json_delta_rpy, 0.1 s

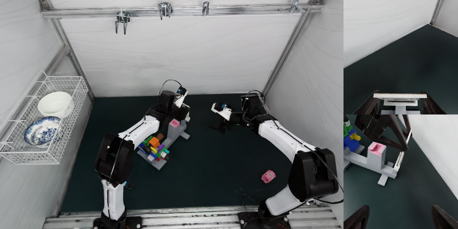R 407 -141 199, 49 69 -53, 87 -41 27, 87. L 487 2 201, 67 -57 -48, -65 -76 0, 60. Camera -129 82 875, 64 -2 -77, -4 -100 -1

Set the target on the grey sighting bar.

{"right": {"grip": 0.98}, "left": {"position": {"x": -0.5, "y": 0.5, "z": 2.3}, "grip": 0.52}}
